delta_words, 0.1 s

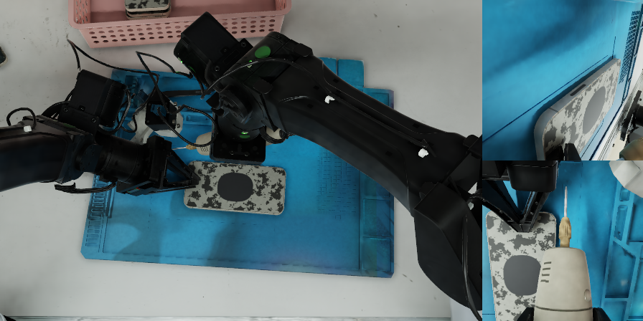R -13 769 290, -17 98 7, 5 -6 100, 35. L -74 838 255, 80 60 -8, 60 -80 -6, 0. Camera 859, 0 95 32, 100 0 0

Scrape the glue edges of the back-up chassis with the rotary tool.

R right 20 down 13 near 15 tipnear 3 tipright 3 close 35 L left 4 down 5 near 1 ccw 1 tipleft 2
